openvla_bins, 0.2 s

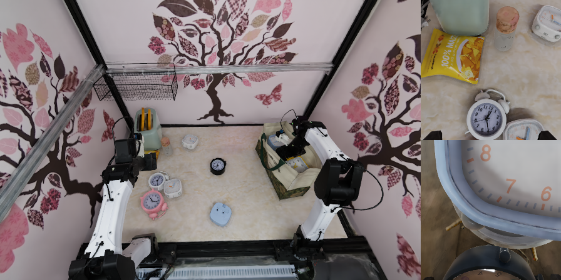R 374 89 894, -11 55 83, 92 -26 29, 83. L -278 84 767, -6 -6 100, 100 -7 5, 70. Camera 891, -1 -64 -77

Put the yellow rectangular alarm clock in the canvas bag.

128 128 128 128 128 128 163 128 128 128 128 128 128 198
